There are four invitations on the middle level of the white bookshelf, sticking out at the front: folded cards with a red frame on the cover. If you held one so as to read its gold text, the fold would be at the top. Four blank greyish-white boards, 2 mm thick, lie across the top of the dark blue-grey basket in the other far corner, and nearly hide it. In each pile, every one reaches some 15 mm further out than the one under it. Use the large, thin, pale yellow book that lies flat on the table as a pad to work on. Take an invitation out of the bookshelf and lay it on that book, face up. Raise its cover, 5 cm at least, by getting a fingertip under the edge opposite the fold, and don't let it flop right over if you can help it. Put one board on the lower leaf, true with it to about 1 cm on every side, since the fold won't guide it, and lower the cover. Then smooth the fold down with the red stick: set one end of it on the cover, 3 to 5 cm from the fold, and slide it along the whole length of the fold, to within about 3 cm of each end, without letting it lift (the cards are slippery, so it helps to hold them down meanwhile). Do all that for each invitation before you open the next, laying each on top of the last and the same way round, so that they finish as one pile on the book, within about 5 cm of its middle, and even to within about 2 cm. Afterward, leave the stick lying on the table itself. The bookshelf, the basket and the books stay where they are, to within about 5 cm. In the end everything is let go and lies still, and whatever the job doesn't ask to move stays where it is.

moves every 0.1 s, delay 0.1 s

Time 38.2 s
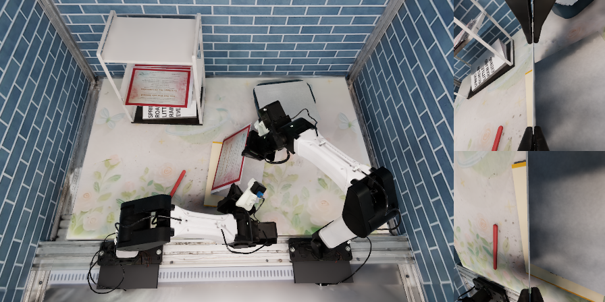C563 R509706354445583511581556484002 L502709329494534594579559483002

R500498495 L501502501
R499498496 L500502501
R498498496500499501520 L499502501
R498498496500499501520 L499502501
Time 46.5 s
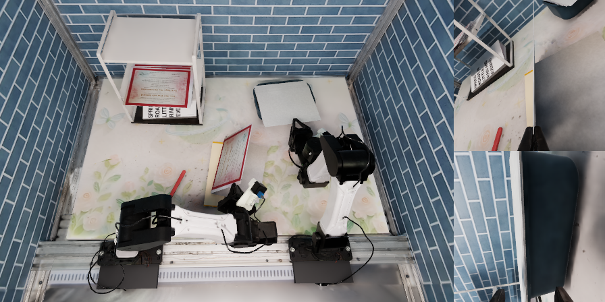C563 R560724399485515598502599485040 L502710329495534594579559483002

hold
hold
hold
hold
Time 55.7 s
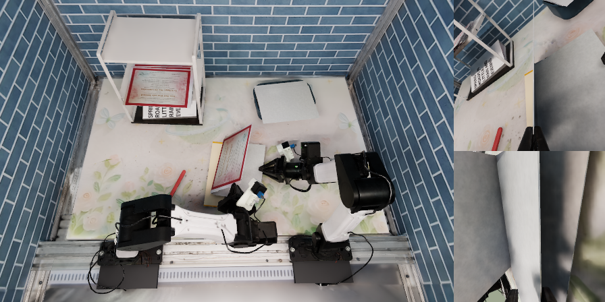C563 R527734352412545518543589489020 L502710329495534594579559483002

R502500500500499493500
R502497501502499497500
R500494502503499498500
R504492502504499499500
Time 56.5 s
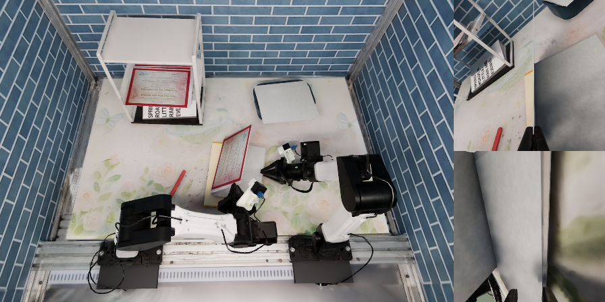C563 R531736351417553518552584486020 L502710329495534594579559483002

R517467497501497498500
R509447498500496493511
R502436496497497488511
R490434493494498483512
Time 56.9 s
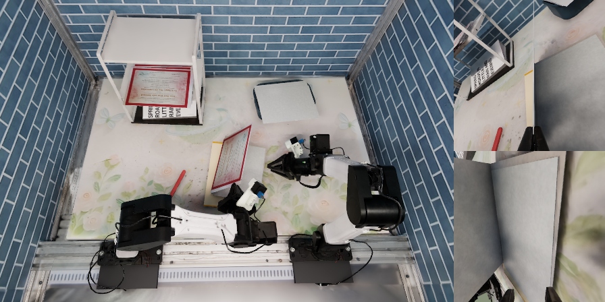C563 R535725353420556519556583491028 L502710329495534594579559483002

R480439488489498480507
R468455487486501479506
R462467489485504478500
R472483490486506482500
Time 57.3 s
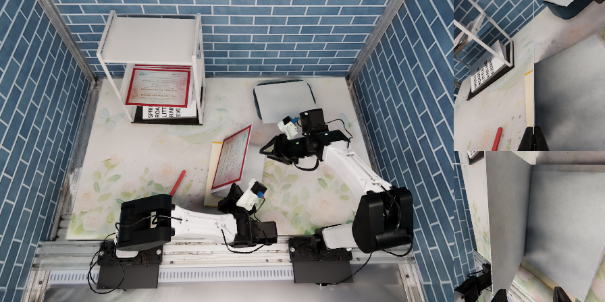C563 R522701353431571514571570496039 L502710329495534594579559483002

R487494495488508486500
R500503498490509490500
R501503499492507492500
R497498499495504495500
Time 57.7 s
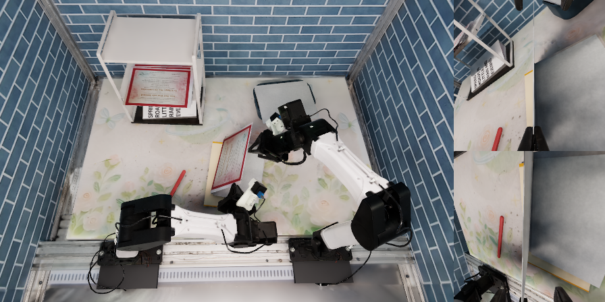C563 R517699352440579511578561488039 L502710329495534594579559483002

R494495501497503496500
R494495501498503497500
R494495501498502497500
R497496501498502497500
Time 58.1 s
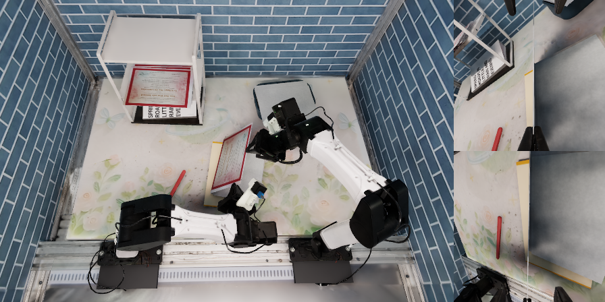C563 R514698352442581511580559487039 L502710329495534594579559483002

R499497502498502498500
R501498501498502499500
hold
R501498501
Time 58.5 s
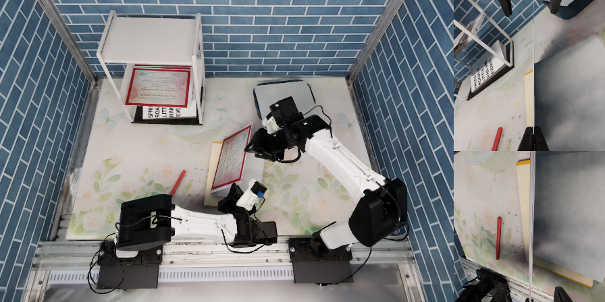C563 R514698352443582511581558486039 L502710329495534594579559483002

R500498501
R500498501
hold
hold
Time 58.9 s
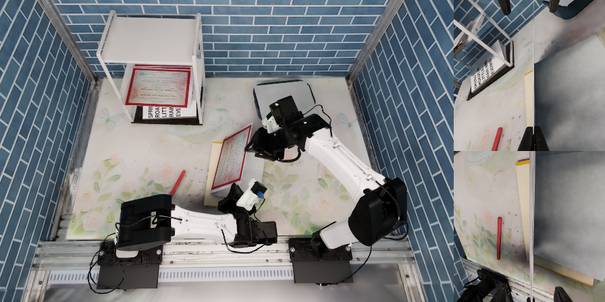C563 R514698352444582511581557485039 L502710329495534594579559483002

hold
hold
hold
R495507502500500500495
R491514503500500500495
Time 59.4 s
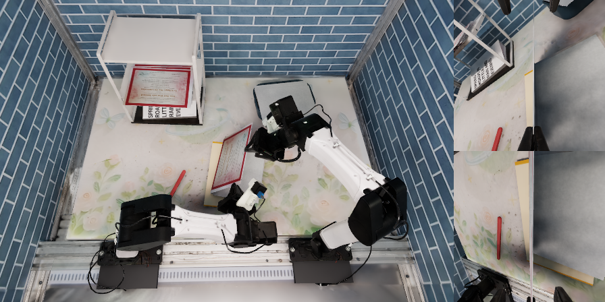C563 R514698352444582510581557484038 L502710329495534594579559483002

R486521504501500500490
R483526503501500500493
R488521502501500500469
R493513502501500500472
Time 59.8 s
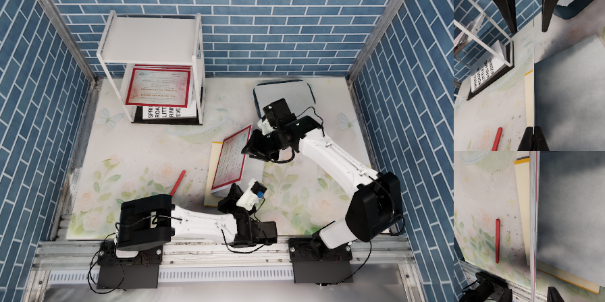C563 R510703353444583509581556484010 L502710329495534594579559483002

R498506502501501501490
R497504502
R497504502
R497504502
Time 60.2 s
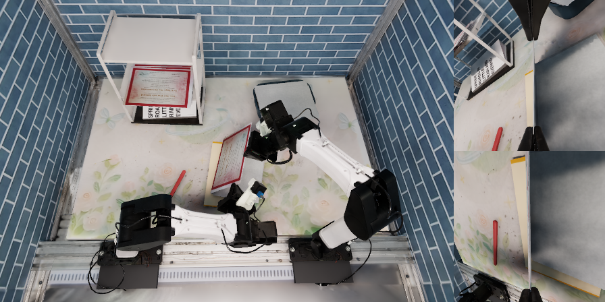C563 R510704353445583509581556484000 L502710330494534594579559484002

R497504502 L501500499500500500522
R497504502 L502500499500500500522
R498503501 L502500499500500500515
hold
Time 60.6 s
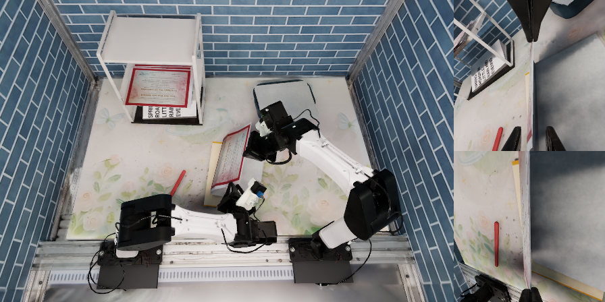C563 R509705353444582510580557483000 L502710330494534594579559484022

hold
hold
L501495490
L500492480
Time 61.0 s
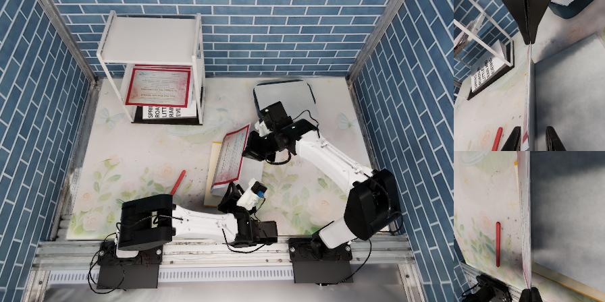C563 R509705353443582511580558484000 L502709329494534594579559484022

L488491476497502495508
L474490477495504491508
L458493491492504487507
L457492501489504481500
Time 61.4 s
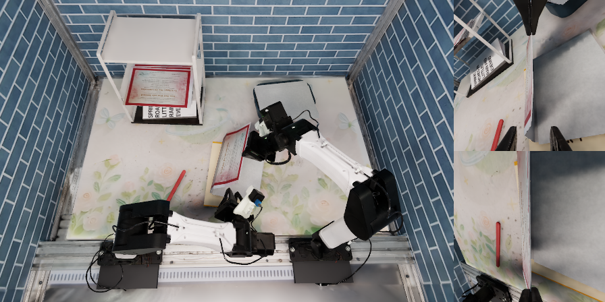C563 R509705353443582511580558484000 L498708323498536593580557480030

L469495505489504481500
R500499500501499501500 L475505511489505483500
R499499500502498503500 L477513515489506485500
R498498501502498504500 L473518517489506486500
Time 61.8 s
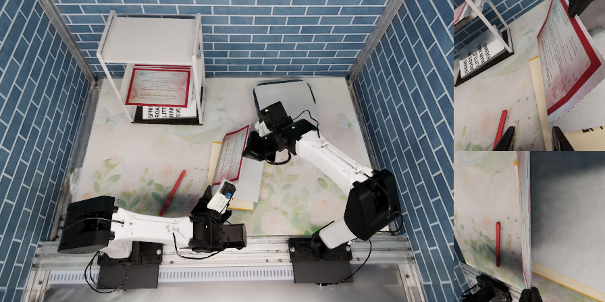C563 R509705353443582511580558484000 L482708326506545589588540474032

R499497502503498504500 L487510511492506488500
R497494503504498507500 L493510512492507487500
R497493503505497510500 L491515514492508488500
R497492503506497512500 L480520520491507488500
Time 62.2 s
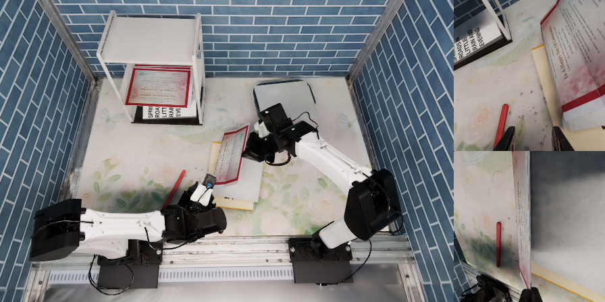C563 R508706354441580511578560485000 L474712330511551585591530470032

R496490503506497510500 L491512513494507489500
R496490504507496512500 L497511513494509488506
R498491505508496515500 L496514515494509488506
R501494505509496517500 L485519521493508488500
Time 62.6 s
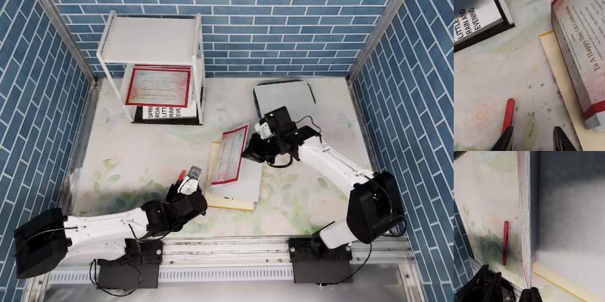C563 R508707354433573512572568488000 L464720337515558580593520468037

R500493505508497514500 L495511514496509489500
R499492505510497515500 L500509514497511488500
R499492506511497516500 L500509516497511487500
R503495506511497518500 L490513521496509487500
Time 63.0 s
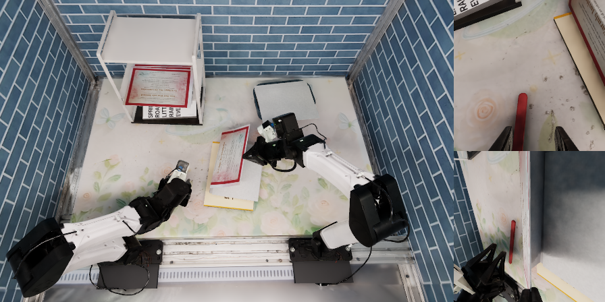C563 R510709353425565514564576490000 L457726341518563575594512467037

R504500506511498520500 L496519516498510489500
R504504506512498522500 L506522511501512490500
R501499507511498518500 L514511506504512491500
R500500506508498515500 L517494507507510491500
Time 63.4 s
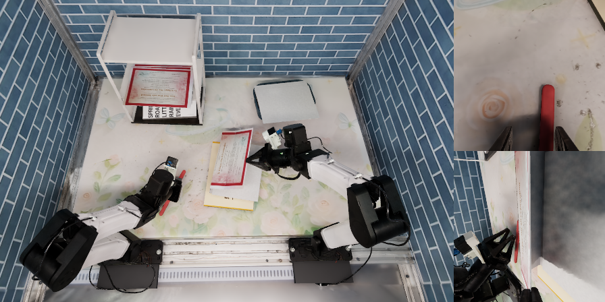C563 R513715352415550517550587494000 L450740344522572566594504465037

R500501506506499512500 L517480510511507491500
R502507503504500509500 L514481509510506493500
R502505503503500506500 L510485506508504494500
R501504502501500504500 L508488504506504495500
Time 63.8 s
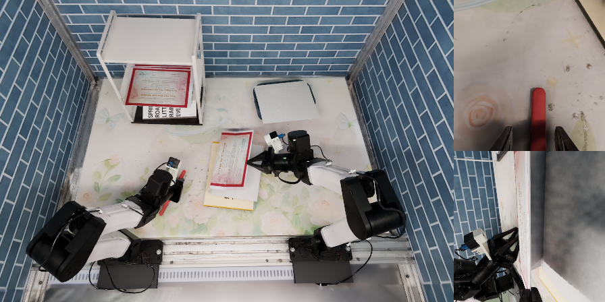C563 R514718352411543518542590496000 L452737346526568569593502463037

R502503502500500503500 L506490503505503496500
R502506500 L504492503504502497500
R503507499498500502500 L502495502
R503507499498500501500
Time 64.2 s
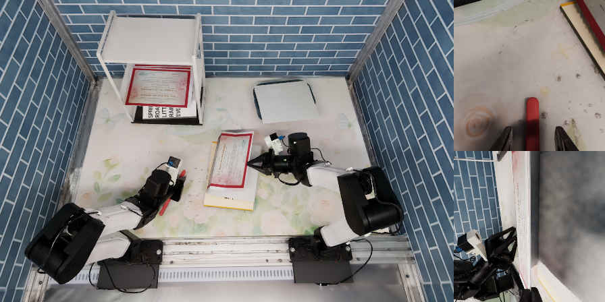C563 R514720352411541517541591495000 L454735347531563571592500460037

R503507499498500501500
R503506499498500501500
R502505500 L499502499
R502502500
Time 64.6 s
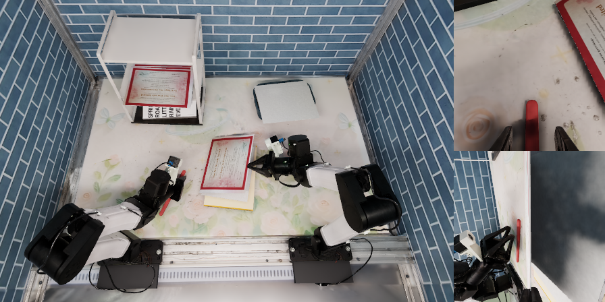C563 R515722351411542517541591492000 L454734347531562572592500460037

hold
hold
hold
R506500498
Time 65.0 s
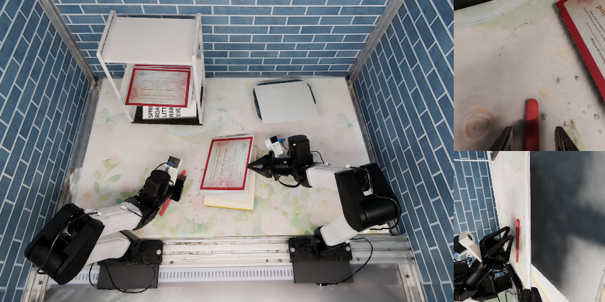C563 R515723351411542517541591492000 L454735347531563571592500460037

R510500495499501502500
R509499495 L500507500
R504497496 L500513501
R500492498501498502514 L500518501
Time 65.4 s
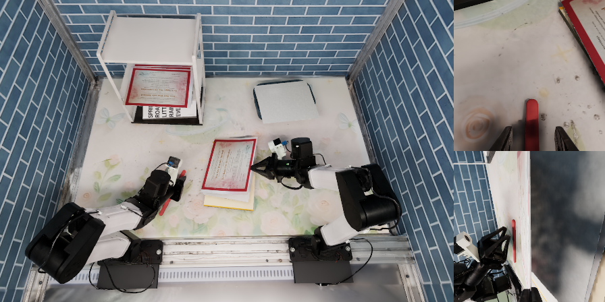C563 R517725350411543518542590490000 L454737346531564571592500460037

R499492499502498502509 L500517503
R499499501501498498512 L502505505503500498500
R499506504500498494500 L501502504
R501515507499498489513 L499502499
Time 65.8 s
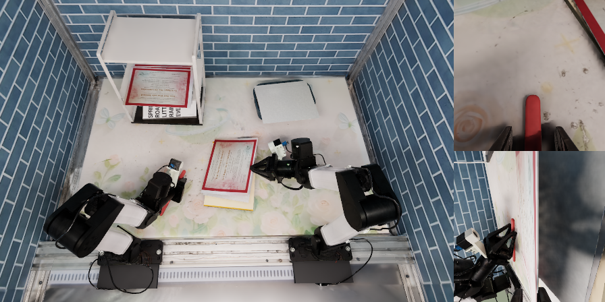C563 R518725350412543517542590489013 L454740347531563571592500460037

R503523510499499485510 L499502499
R510524505498499485508 L499502499499500501463
R516521499498499487500 L499502499499500501463
R523512496499500491500 L499502499499500501485
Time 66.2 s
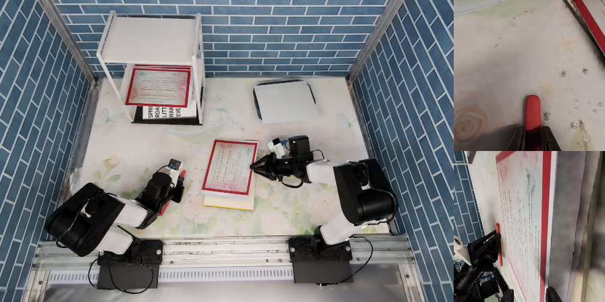C563 R519730351417553516552585489027 L454740347531562572592500460014

R528506498499501493500 L499502499499500501490
R522494504500506496500 L499502499499500501490
R514483508501510498500 L499502499499500501490
R502478516502516500493 L499497499497500501490
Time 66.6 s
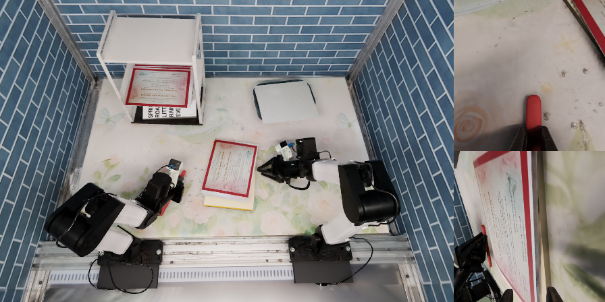C563 R526732351420558518556582485027 L454740347531562572592500460012

R496481520500521500493 L500492499496500502490
R486492528499525501491 L503483503492501504490
R477496535499527501495 L508475507489501505490
R476498540501528501493 L517477514485503507490
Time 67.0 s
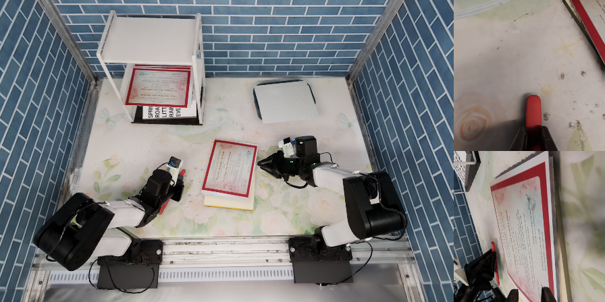C563 R523727356425558532553582476016 L455734349530565570592500460012

R479499542501529502495 L521486514480504510490
R485498539502527502500 L520498509479505510490
R485493540504526502500 L522503508479506511490
R483490541505525503500 L524502509480507510490
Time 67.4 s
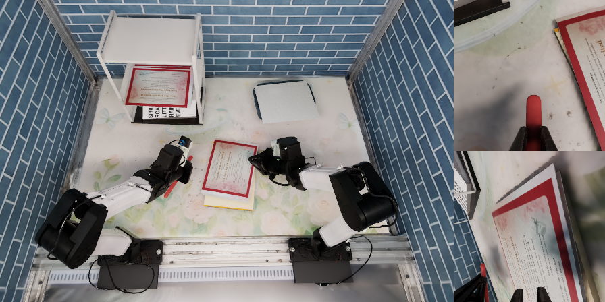C563 R516730362432559544548580465012 L461728358527575560591500458012

R482489541506524503500 L528498513482507510490
R483490539505523503495 L531495515483507509490
R485491537505523502495 L532495515483507509490
R485491535504522502500 L531497514483507510490
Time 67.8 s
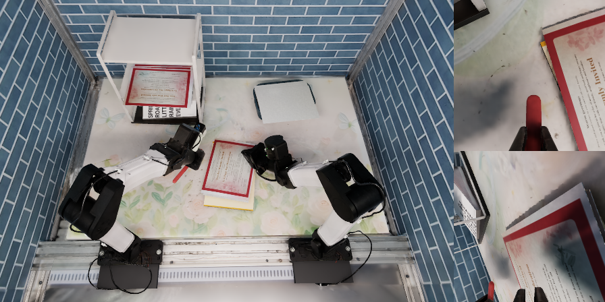C563 R510731370441558556541581458006 L470726366524586546588500453012

R489497529504519502496 L530500511484507510490
R493502524504515502500 L527502506485506509490
R497506518503512501500 L523504502487505508490
R496504516503510502500 L519505500489504507490
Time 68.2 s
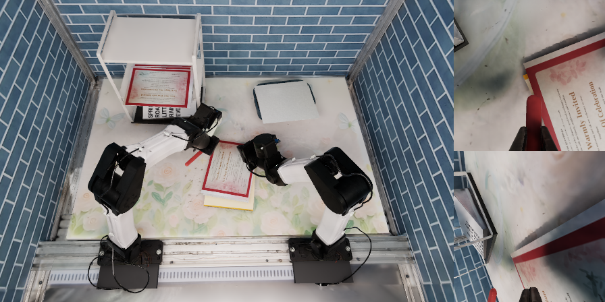C563 R507733376450558564535581454000 L481724375520592534586501448012

R494496514504508502500 L512504496491503505490
R494492513505506503500 L511505495494503504490
R495491511504505502500 L511506495495502503490
R496492510504504502500 L513507497497502502490
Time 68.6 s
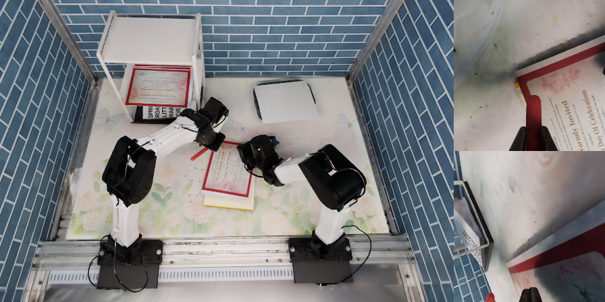C563 R507734377453558567533582452000 L484726376516595526585500447012

R496494509503503501500 L514507499
R496494508503503501500 L512506499
R496495507503502501500 L513504501
R498497504 L514504501
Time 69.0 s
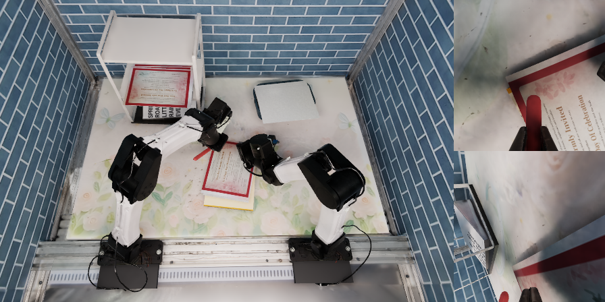C563 R506733379453556569531583454000 L487728377516596525584500445012

R500499502 L512503500
L510503499
L507501498
L507500498
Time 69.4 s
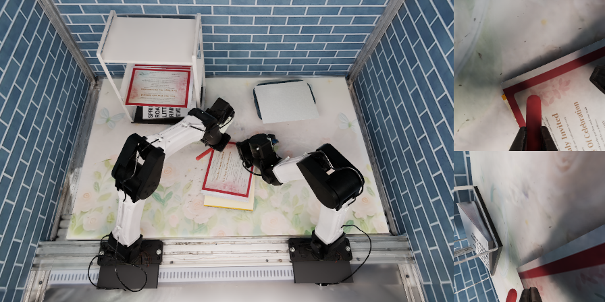C563 R506733380454555570530584454000 L489728377516596525583500445012

L506501498
L506501498
L505501498
L503501499
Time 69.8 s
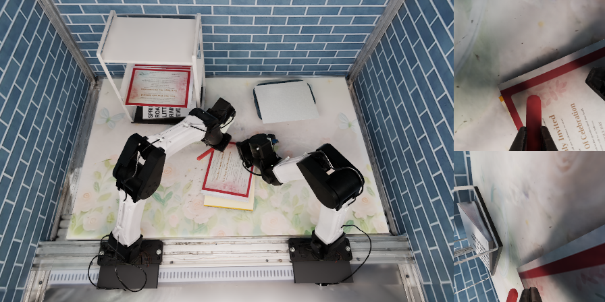C563 R506733380454555570530584454000 L490728377516596524583500445012

hold
hold
hold
hold
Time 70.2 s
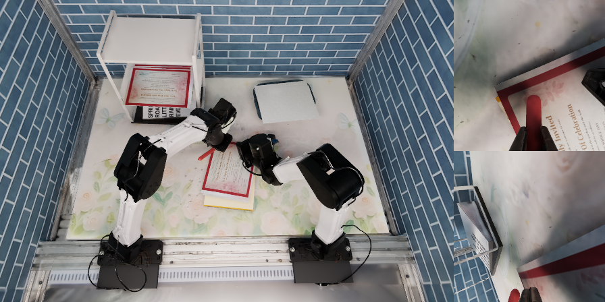C563 R506733380454555570530584454000 L490729377516596524584500445012

R500506500499501500500
R500511501
R501516499 L500504501
R501515499500502500500 L500508501
R501508499 L500508501
R502507497 L500510502
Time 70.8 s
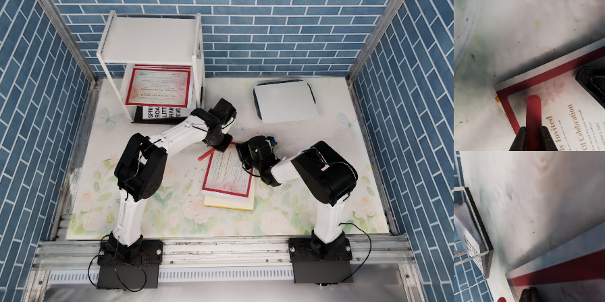C563 R506737380454556569531583453000 L490729377516596524584500445012

R504510495 L499510501
R505513493 L499512501
R505513493 L498512500500501500490
R505513492 L498513500
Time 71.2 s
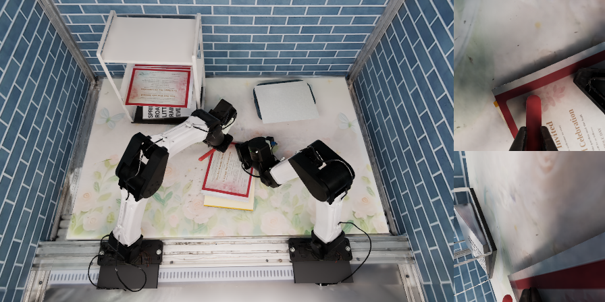C563 R505737381454553571529585456000 L491731377516596524584500445012

R506513491497501498500 L497513500
R506513491496501498500 L497514500
R506513491496501498500 L497512500
R506513491496501497500 L496511499
